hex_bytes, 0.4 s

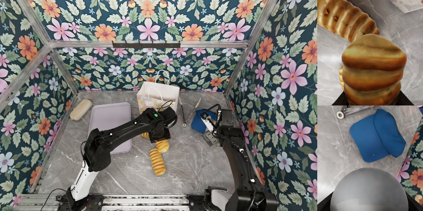R 289 723 403, 14 85 51, 80 -40 45, 90. L 12 779 395, 13 99 11, 97 -15 21, 56. Camera 893, 0 78 63, 100 0 0

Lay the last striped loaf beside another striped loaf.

8008008008008008007A55A99AEB2C8B378D811D9E
